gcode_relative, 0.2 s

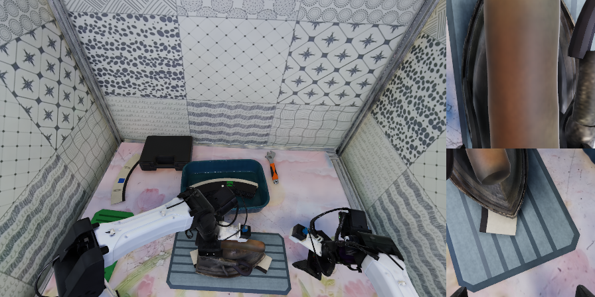R 186 -227 122, 22 57 -79, 93 -37 -1, 78. L 206 28 113, -1 -22 -98, -100 1 1, 75. Camera -55 14 820, 69 1 -72, 4 -100 2

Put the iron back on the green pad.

T1 G91 G1 X0.0 Y0.0 Z0.0 A0.0 B0.0 C0.0 S78.3
T2 G91 G1 X0.4 Y0.3 Z-0.9 A-0.1 B-0.1 C0.0 S74.7
